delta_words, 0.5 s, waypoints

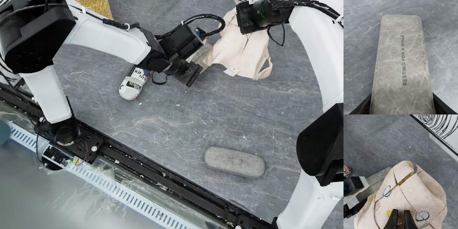R 187 488 488, -16 81 56, 96 -2 30, 9. L 53 664 464, 39 81 43, 75 -1 -66, 69. Camera 713, 1 91 42, 100 -1 0

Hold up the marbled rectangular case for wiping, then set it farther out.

R left 8 down 10 away 15 ccw 3 tipleft 1 close 9 L left 11 down 25 away 7 ccw 6 tipleft 1 close 41
